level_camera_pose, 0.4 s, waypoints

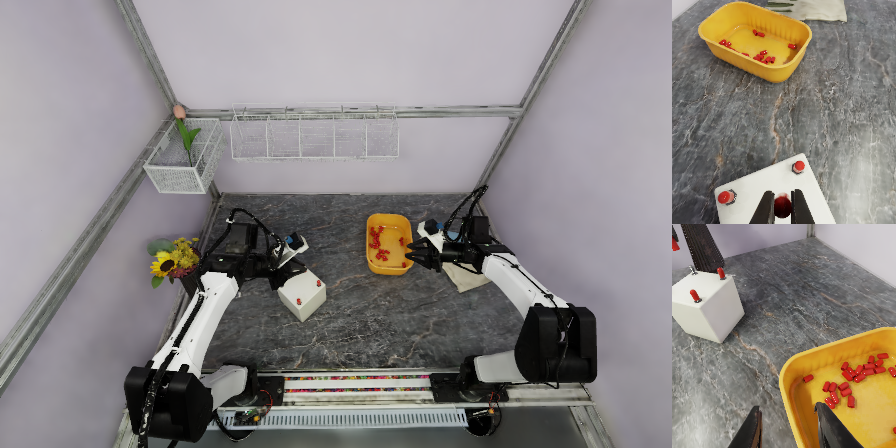R 221 690 455, -87 40 30, 36 7 93, 35. L -99 667 385, 73 61 31, 40 -2 -92, 9. Camera 877, 0 78 63, 100 0 0
R555673364413540530536507593035 L475667346573561531540498408009

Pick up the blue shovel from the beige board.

R583677375435565540558510581036 L455672344552572546567499426004
